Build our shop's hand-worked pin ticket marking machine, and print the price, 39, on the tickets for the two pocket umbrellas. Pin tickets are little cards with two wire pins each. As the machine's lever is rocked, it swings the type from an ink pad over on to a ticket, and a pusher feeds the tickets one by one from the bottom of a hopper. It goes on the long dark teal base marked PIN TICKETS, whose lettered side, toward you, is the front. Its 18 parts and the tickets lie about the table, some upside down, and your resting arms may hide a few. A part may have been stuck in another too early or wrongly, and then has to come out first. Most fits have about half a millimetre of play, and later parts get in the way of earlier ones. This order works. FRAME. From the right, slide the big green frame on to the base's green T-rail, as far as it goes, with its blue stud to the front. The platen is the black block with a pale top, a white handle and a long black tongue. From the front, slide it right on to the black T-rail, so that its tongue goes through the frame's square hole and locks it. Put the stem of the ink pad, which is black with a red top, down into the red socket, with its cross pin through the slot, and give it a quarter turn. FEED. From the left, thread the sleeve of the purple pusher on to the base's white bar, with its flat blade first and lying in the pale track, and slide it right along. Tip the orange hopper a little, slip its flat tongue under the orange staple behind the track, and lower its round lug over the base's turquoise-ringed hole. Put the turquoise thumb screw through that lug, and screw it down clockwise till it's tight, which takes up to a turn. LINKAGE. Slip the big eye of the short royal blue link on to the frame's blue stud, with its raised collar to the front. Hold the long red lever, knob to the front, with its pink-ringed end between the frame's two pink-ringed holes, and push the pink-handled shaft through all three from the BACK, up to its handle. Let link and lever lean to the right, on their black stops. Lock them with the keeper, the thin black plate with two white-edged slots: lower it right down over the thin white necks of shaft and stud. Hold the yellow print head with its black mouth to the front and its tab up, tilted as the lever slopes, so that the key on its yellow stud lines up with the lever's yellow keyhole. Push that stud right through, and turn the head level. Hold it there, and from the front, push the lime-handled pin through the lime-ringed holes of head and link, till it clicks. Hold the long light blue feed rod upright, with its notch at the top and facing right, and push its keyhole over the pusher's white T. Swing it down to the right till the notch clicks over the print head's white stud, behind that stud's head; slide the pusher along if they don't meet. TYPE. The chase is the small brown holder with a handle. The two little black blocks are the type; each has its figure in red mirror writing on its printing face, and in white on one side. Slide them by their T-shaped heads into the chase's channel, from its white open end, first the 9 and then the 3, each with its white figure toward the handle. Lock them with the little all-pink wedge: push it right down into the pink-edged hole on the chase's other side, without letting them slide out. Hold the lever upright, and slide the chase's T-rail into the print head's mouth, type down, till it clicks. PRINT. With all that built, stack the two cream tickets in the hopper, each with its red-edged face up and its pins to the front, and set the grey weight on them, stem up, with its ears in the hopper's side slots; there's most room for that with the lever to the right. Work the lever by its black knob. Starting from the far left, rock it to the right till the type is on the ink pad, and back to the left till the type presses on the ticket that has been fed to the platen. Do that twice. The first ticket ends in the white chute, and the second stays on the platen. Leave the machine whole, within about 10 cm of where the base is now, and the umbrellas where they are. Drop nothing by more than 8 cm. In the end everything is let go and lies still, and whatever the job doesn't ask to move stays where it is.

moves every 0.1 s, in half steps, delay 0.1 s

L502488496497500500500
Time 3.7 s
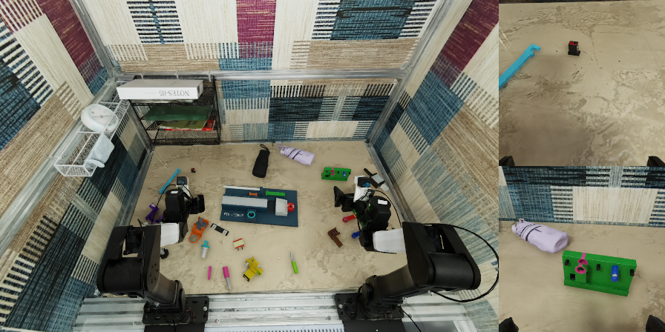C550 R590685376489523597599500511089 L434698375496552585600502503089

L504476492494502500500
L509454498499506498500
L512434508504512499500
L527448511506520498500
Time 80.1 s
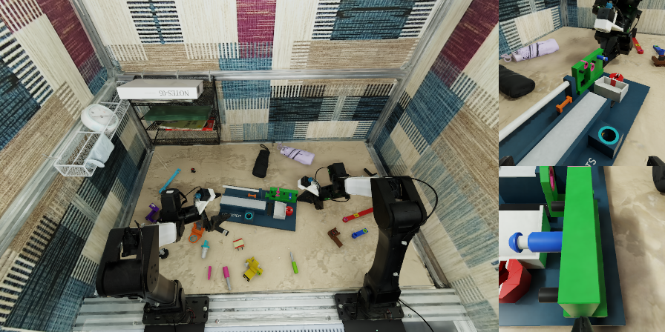C550 R545709376420559513517501599000 L472683356589521541541501409089

R485498504
R485496504
R484496503501498502500
R484496503
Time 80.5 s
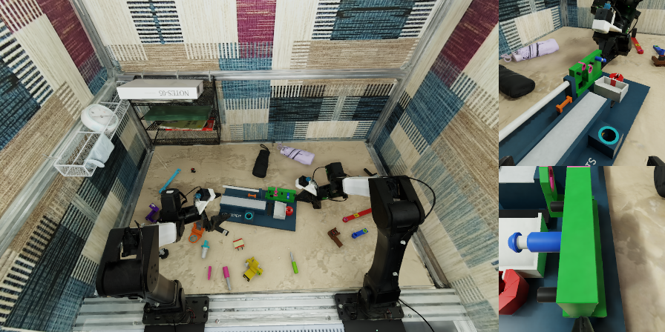C550 R543708376420558513517502599000 L472683356589521541541501409089

R487496503
R488496502
R490496503
R490496503504496502500
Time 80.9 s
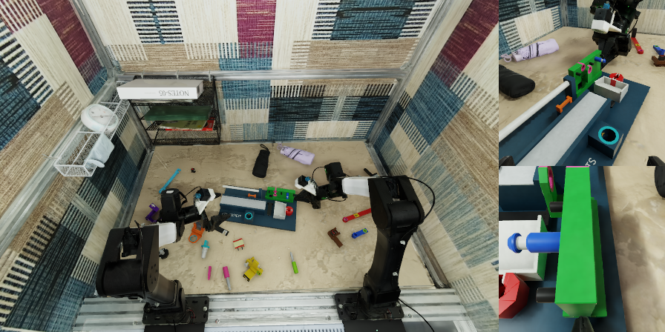C550 R543708376420558513517502598000 L472683356589521541541501409089

R488496502504496502500
R488496502504496502500
R490496503504496502500
R490496503506496500500
R490496503504498502500
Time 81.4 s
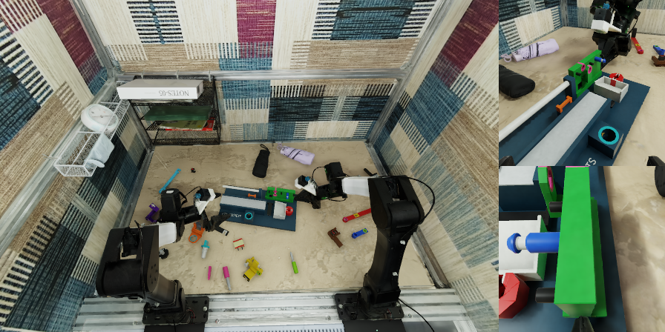C550 R543709376420559512517503598000 L472683356589521541541501409089

R490496503505498503500
R490496503505498503500
R490496503505496503500
R490496503507496502500
R512492492500498500500
R534490484494498500500
R548476483494500500500
R561462485493504498500
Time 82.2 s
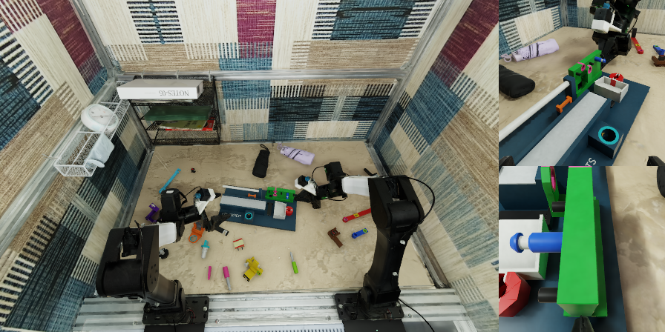C550 R544708375420559510515503599000 L472683356589521541541501409089

R571460497490510495500
R573456509492514491500
R578462524490518485500
R586476527486524478500
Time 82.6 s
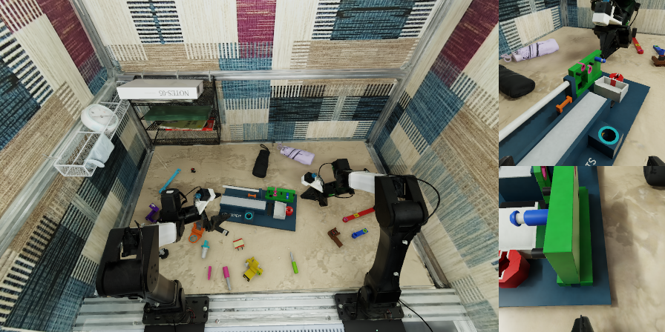C550 R552705378422562513520505598000 L472683356589521541541501409089

R597488531482528473514
R605498529477530470509
R599508521474530472505
R604516514470530473504
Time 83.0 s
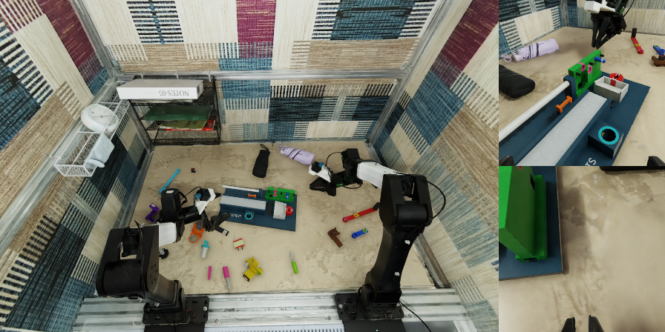C550 R563700388432570520531502595009 L472683356589521541541501409089

R606522505468532475505
R605518503468530475500
R609512499470532473506
R612510497470532473506
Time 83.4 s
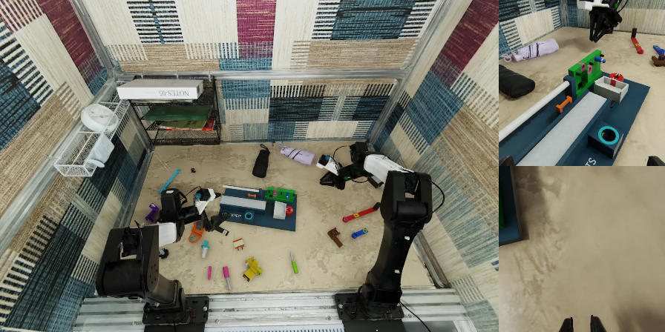C550 R575701393443579522543506590016 L472683356589521541541501409089

R609510489469530476500
R613510485469532476507
R615510478467532476507
R611508474468530477500
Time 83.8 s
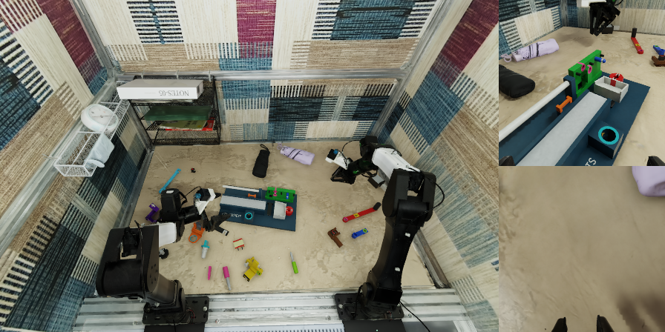C550 R589700397455586523555507583025 L472683356589521541541501409089

R613504470468530477507
R615502463468532477507
R611502458468532477500
R612500453468532477500
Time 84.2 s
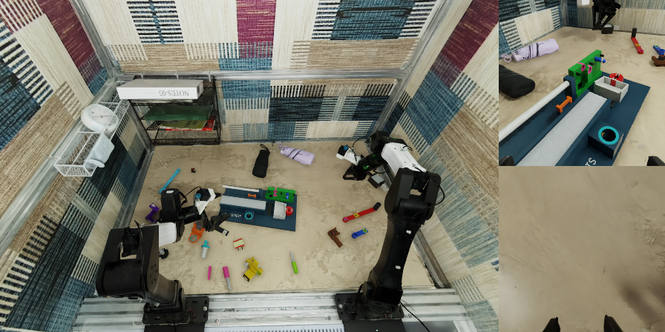C550 R603698398467592521566506575032 L472683356589521541541501409089

R612498447467532476500
R611498445468530477500
R611496440466530479500
R612496434466530479500
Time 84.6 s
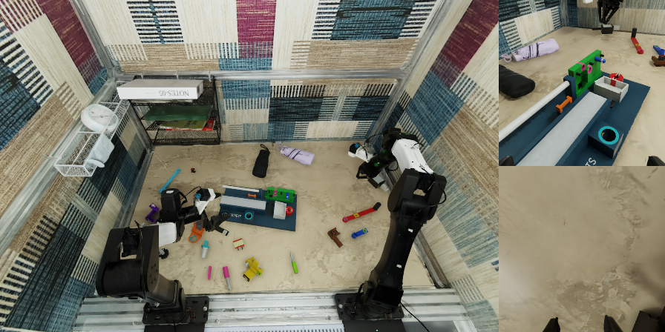C550 R617696397480596517575504566032 L472683356589521541541501409089

R608494432468530480500
R600494429469528482500
R588494431470526483500
R577494433473524486500
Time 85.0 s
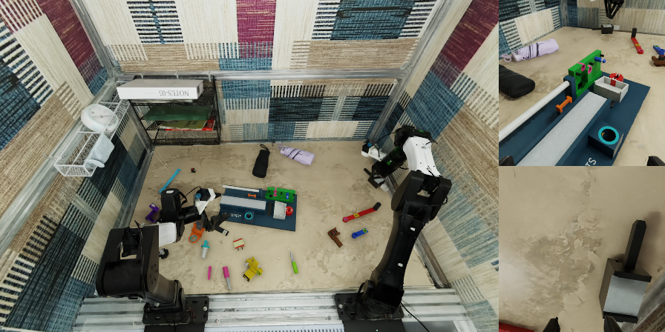C550 R630694393491599512582501557032 L472683356589521541541501409089

R563498439475520489500
R555498441478518492500
R550500445479516494500
R545500448482514494500
